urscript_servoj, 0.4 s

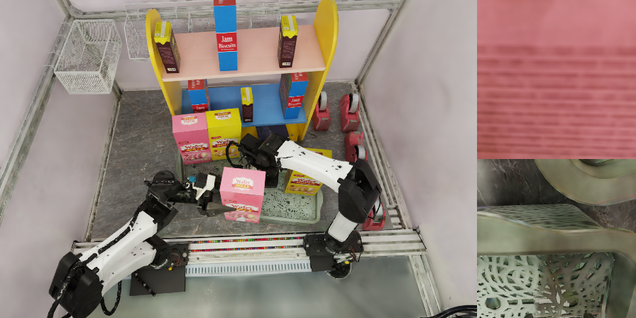R joints 48 97 77 -71 5 -33, 214 -90 117, 5 -5 -100, 98 -18 6, 32. L joints -38 49 22 32 62 -5, 104 34 276, -18 -98 4, -98 18 2, 61. Camera -155 24 992, 47 -2 -88, -7 -100 -2
servoj([0.8321, 1.6943, 1.3512, -1.2356, 0.0803, -0.5683]) # right
rq_move(168) # right
servoj([-0.6601, 0.8631, 0.3924, 0.5564, 1.0741, -0.0840]) # left
rq_move(86) # left

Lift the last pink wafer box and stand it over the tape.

servoj([0.8376, 1.6948, 1.5563, -1.4277, 0.0733, -0.5559]) # right
rq_move(170) # right
rq_move(120) # left
